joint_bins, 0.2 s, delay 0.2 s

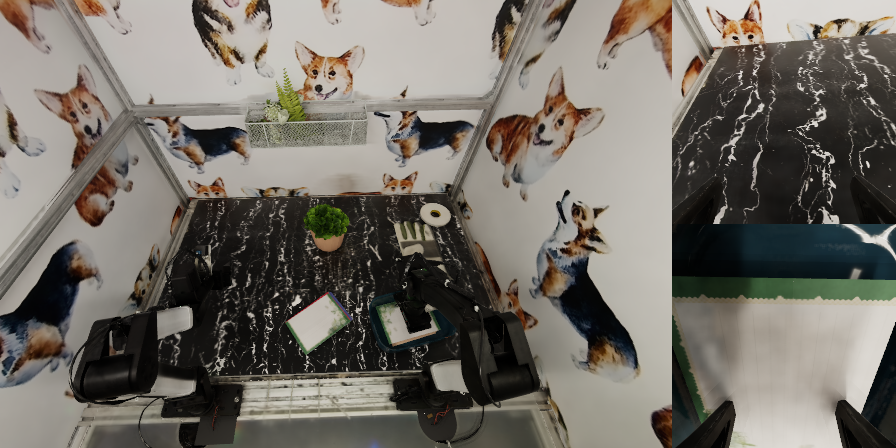R joints 9 77 41 -52 2 87, 197 -274 34, 1 -3 -100, -97 -24 0, 74. L joints 7 82 21 35 4 7, 371 344 85, 89 5 -45, 2 -100 -8, 93. Camera -128 -49 884, 64 -1 -77, -3 -100 -1

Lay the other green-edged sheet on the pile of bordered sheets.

128 128 128 128 128 128 205 128 128 128 128 128 128 255
